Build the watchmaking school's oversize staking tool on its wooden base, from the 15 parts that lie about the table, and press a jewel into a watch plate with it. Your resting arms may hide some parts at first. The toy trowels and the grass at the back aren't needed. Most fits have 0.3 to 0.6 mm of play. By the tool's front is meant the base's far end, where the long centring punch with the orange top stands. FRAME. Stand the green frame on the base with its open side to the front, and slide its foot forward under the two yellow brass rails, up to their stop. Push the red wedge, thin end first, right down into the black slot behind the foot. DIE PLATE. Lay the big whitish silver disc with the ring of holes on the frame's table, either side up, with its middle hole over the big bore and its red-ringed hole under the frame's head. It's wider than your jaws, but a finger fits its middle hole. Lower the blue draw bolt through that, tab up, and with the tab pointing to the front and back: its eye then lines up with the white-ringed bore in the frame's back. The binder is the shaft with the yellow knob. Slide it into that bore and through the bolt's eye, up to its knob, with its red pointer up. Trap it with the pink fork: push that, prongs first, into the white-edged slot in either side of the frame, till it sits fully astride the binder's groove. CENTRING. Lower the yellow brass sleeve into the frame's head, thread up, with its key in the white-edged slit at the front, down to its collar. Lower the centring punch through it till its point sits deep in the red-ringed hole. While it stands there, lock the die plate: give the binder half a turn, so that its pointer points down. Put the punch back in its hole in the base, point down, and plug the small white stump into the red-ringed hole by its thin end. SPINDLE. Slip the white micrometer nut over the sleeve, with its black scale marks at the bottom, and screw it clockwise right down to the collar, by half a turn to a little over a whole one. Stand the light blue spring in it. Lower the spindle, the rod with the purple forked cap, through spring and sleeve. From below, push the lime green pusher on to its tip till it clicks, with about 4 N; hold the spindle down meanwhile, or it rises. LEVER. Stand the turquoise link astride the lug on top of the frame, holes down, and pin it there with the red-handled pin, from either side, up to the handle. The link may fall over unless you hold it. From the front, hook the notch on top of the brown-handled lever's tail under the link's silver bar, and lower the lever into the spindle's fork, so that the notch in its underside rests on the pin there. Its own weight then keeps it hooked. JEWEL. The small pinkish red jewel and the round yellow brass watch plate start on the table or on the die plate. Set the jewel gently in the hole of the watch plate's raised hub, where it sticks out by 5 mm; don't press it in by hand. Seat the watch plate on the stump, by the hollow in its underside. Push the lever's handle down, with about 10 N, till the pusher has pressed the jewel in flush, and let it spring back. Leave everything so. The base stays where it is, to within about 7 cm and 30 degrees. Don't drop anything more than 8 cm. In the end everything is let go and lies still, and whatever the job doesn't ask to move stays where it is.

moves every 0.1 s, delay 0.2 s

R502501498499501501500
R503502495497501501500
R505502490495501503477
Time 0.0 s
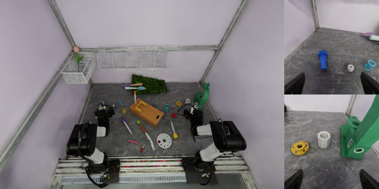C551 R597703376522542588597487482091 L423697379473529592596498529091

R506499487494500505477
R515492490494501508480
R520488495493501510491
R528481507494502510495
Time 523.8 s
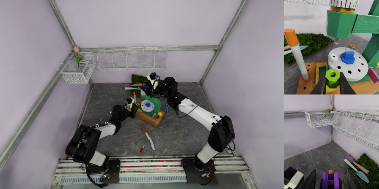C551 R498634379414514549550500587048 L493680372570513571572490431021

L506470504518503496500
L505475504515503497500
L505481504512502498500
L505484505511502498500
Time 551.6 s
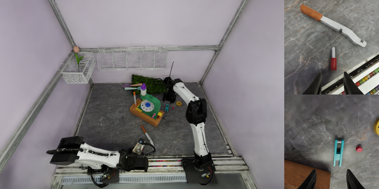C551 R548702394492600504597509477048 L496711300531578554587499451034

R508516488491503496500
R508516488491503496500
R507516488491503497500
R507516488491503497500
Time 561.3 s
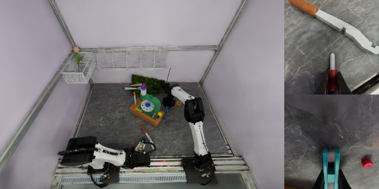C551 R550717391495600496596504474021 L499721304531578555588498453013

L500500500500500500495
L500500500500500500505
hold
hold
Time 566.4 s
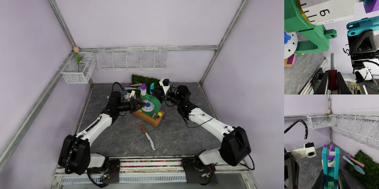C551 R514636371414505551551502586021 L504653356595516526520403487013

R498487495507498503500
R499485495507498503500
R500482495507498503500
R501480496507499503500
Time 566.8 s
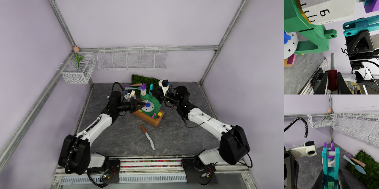C551 R513638371414506550550502586021 L504653356595516526520403487013

R501480496507499503500
R501480496507499503500
R501481496507499503500
R501483496506499503500
R501486496505499502500
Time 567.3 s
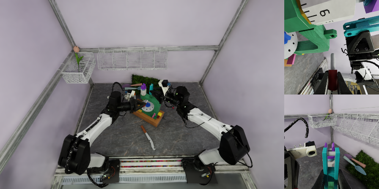C551 R512637371413504550550501587021 L504653356595516526520403487013

R501489497503499502500
R502492497
R501494499
R501497500
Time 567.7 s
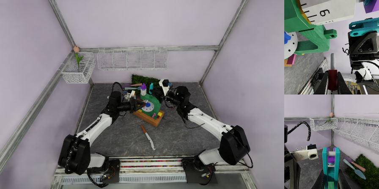C551 R512634370413500549549498587021 L504653356595516526520403487013

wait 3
R501501501500501500500
R501502501501501500500
R502506501
R503510502
R502512501
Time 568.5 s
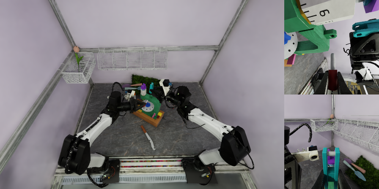C551 R513633370413499549549497587021 L504653356595516526520403487013

R501516501
R501518501
R501520501
R501519502
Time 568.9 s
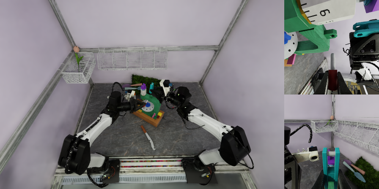C551 R513634369413498549549497587021 L504653356595516526520403487013

R501518502497501499500
R500519503496501499500
R500520503496501498500
R500519503496501498500
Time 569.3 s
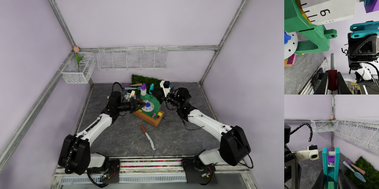C551 R513635369413497549549496587021 L504653356595516526520403487013

R500517503496500498500
R500517503496500498500
R500517503496501498500
R500517503496501498500
R500516503497501498500
R500512503
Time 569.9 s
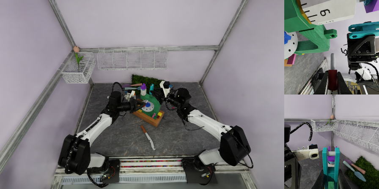C551 R513637369413498549549497587021 L504653356595516526520403487013

R500508502
R500503501
hold
hold
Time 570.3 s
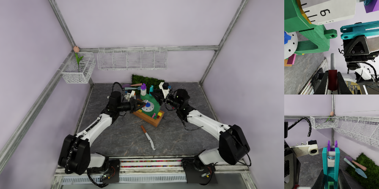C551 R513640369413501549549498587021 L504653356595516526520403487013

hold
hold
R500499501501501501500
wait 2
R499501501
R499502500
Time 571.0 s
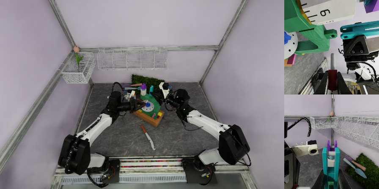C551 R513640369413500549549498587021 L504653356595516526520403487013

R499504500
R500504500
R500503500
R499502500
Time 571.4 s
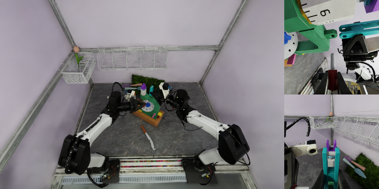C551 R513641370413500550550498587021 L504653356595516526520403487013

R499502500
R499502499
R500503499
R500503499
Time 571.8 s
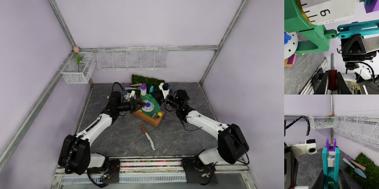C551 R513642370413500550550498587021 L504653356595516526520403487013

R500504499
R499505500
R499505500
R499506500
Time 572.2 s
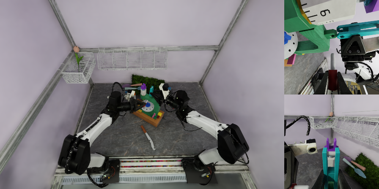C551 R513642370413498550550497587021 L504653356595516526520403487013

R499507500
R499508500
R500511500
R500513500
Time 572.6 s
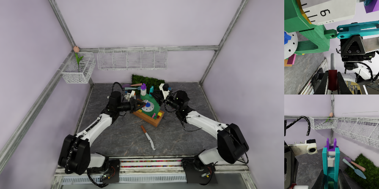C551 R513642370413497550550496587021 L504653356595516526520403487013

R499515500497500498500
R498518500496500498500
R498518501496500497500
R499517502495500497500
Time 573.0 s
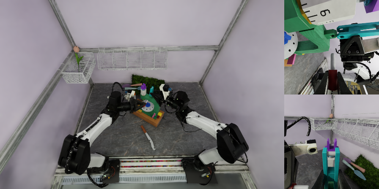C551 R513642369413496550550495587021 L504653356595516526520403487013

R500500500500500500500
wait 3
R499504500497500498500
R499507500494500497500
R499509501493500496500
R499505501493500496500
R500500500500500500500
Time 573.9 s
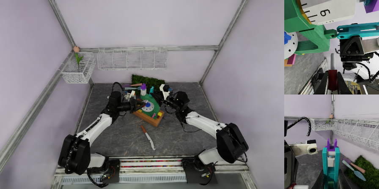C551 R513642369413495549550495587021 L504653356595516526520403487013

R500500500500500500500
R500496500
hold
hold
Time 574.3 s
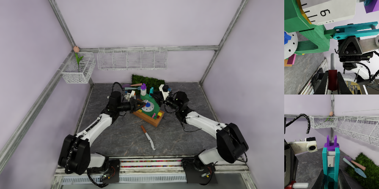C551 R513643369413498550550497587021 L504653356595516526520403487013

R500501500499500499500
R500503500497500498500
R500501500497500498500
R500499500
R500497500
R500495500501500500500
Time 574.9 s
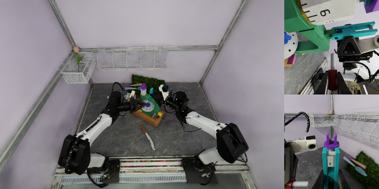C551 R513645369413501550550498587021 L504653356595516526520403487013

R500495500
R500497500
R500498500
R500500500
R500502500
R499504499
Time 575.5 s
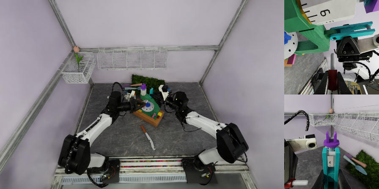C551 R513645370413501550550498587021 L504653356595516526520403487013

R499503499
R500501500
hold
hold
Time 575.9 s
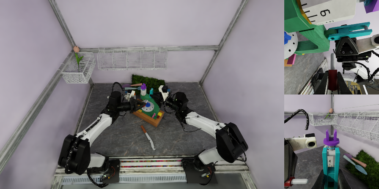C551 R513646370413501550550498587021 L504653356595516526520403487013

hold
L502500500
L504499501
L506499504
L507499507
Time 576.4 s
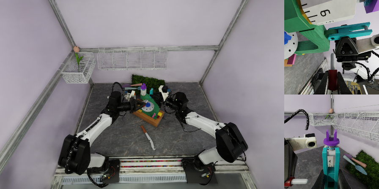C551 R513646370413500550550498587021 L504653356595516526520403487013

L505498506
L506497505
L507496504
L507495504
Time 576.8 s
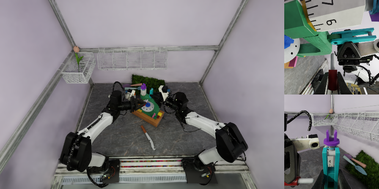C551 R513646370413500550550498587021 L504654359595517527521403488013

L507495504
L507495505
L507495504
L507495503
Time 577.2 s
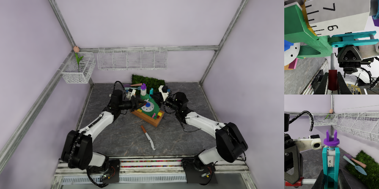C551 R513646370413500550550498587021 L505655360595518527521403488013

L505494502
L505494501
L504494500
L504494500
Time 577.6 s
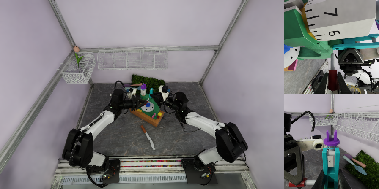C551 R513646370413500550550498587021 L506655361595518527521403488013

L504494500
L504495500
L503495500
L502497500
L501498500
hold
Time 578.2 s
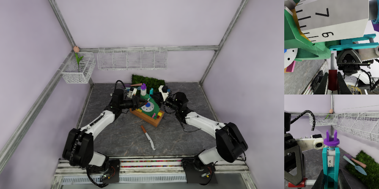C551 R513646370413500550550498587021 L507653361595516526520403487013

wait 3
L499500500
L498500501
L498500501500501500500
L498501501
L501501501
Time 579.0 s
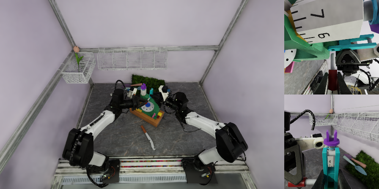C551 R513646370413500550550498587021 L507653361595516526520403487013

L503501500
L503501500
L501501501
L501501500
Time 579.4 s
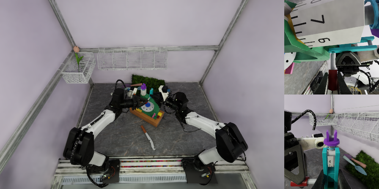C551 R513646370413500550550498587021 L507653362595516526520403487013

L502500501
L502500501
L502500501
L501500501
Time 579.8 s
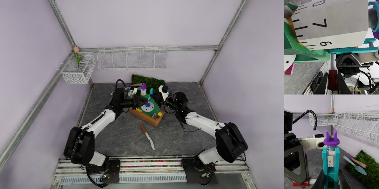C551 R513646369413500550550498587021 L508653363595516526520403487013

L501499502
L501499502
L501500502
L501500502
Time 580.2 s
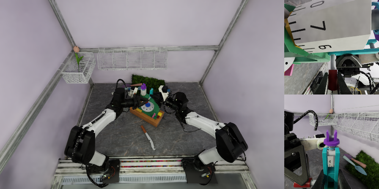C551 R513646369413500550550498587021 L509653363595516526520403487013

L501500503
L501500503
L501500503
L500500503
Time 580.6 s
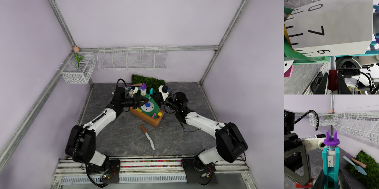C551 R513646369413500550550498587021 L509653364595516525520403487013

L500500503
L501500503
L501500503
L501500503
